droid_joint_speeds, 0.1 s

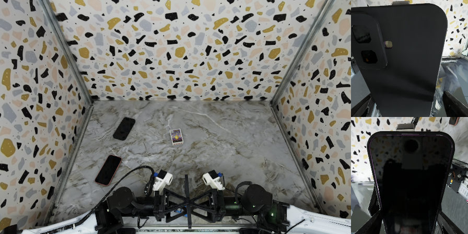R joints 69 41 18 21 -22 91, 48 -4 246, 0 100 -4, -2 -4 -100, 73. L joints -64 35 12 26 26 -92, 47 25 251, -2 -100 6, -1 6 100, 88. Camera -138 62 889, 65 -1 -76, 0 -100 1

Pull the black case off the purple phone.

[-0.02, 0.01, -0.01, 0.03, -0.02, 0.00, 0.35, 0.00, 0.00, 0.01, -0.01, 0.00, 0.00, 0.03]
